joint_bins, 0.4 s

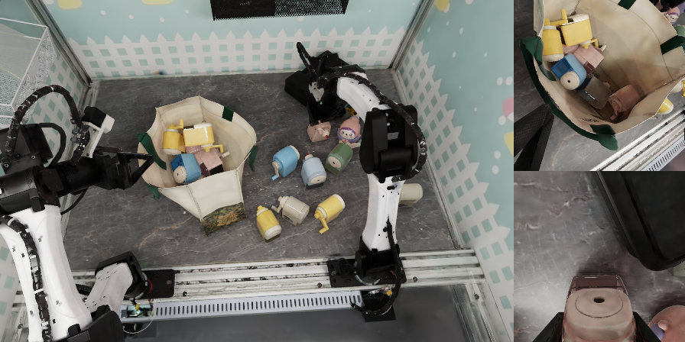R joints 7 124 103 -56 0 -5, 465 -240 67, 22 4 -97, 22 -98 1, 50. L joints 18 51 71 -75 51 20, 202 237 309, 60 -61 -52, -45 -79 41, 94. Camera -158 1 873, 49 -3 -87, -6 -100 0

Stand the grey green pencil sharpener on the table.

128 127 126 129 128 128 191 128 128 128 128 127 128 255
